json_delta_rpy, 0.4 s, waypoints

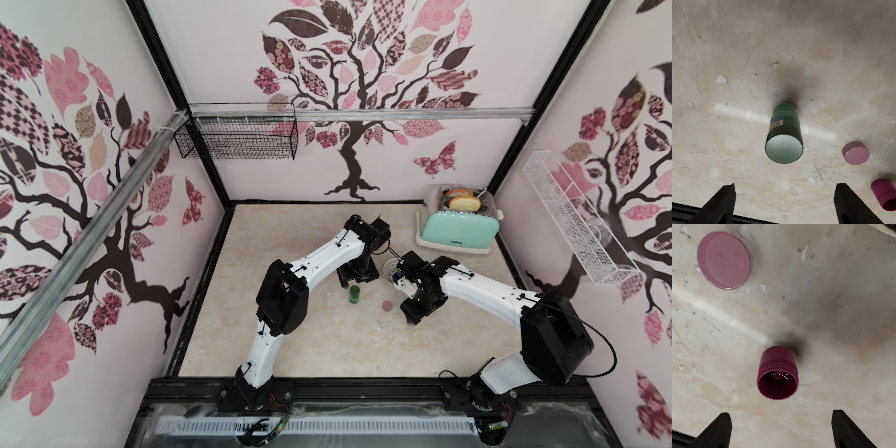R 206 -166 70, -1 -1 -100, 56 -83 0, 64. L 285 21 123, -1 2 -100, 28 -96 -2, 64. Camera -124 72 885, 65 1 -76, 0 -100 -2

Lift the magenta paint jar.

{"right": {"position": {"x": 3.6, "y": 5.2, "z": -30.0}, "rotation": {"roll": -0.2, "pitch": 0.3, "yaw": -0.2}}, "left": {"rotation": {"roll": -0.1, "pitch": -0.1, "yaw": 0.0}}}
